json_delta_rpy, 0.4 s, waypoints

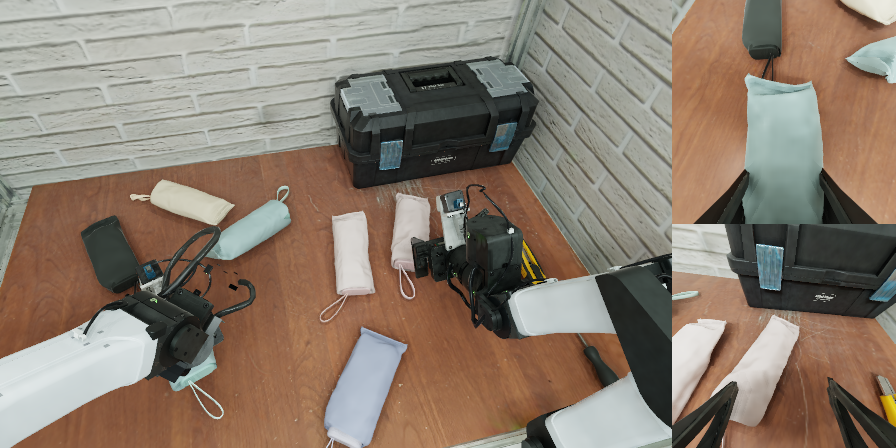R 381 -289 75, 88 0 -47, 4 -100 8, 94. L 291 182 70, 50 30 -81, 40 -91 -9, 56. Camera -41 -1 701, 61 -13 -78, -21 -98 0

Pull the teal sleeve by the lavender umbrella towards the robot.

{"right": {"position": {"x": 0.0, "y": 0.0, "z": 0.1}}, "left": {"position": {"x": -3.7, "y": -8.5, "z": 15.6}, "rotation": {"roll": -3.5, "pitch": -3.5, "yaw": -22.1}, "grip": 0.17}}
